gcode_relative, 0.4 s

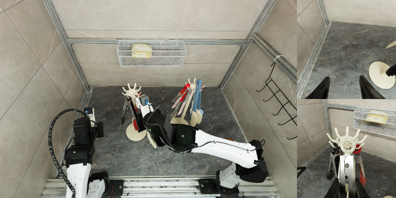R 243 106 384, 86 43 -27, 45 -89 4, 26. L 249 341 245, 81 12 -57, 14 -99 0, 50. Camera -115 85 886, 64 -2 -77, -1 -100 1

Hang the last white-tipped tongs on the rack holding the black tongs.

T1 G91 G1 X-0.1 Y-0.1 Z0.9 A0.0 B0.0 C0.0 S0.0
T2 G91 G1 X0.0 Y0.0 Z0.0 A0.0 B0.0 C0.0 S49.8
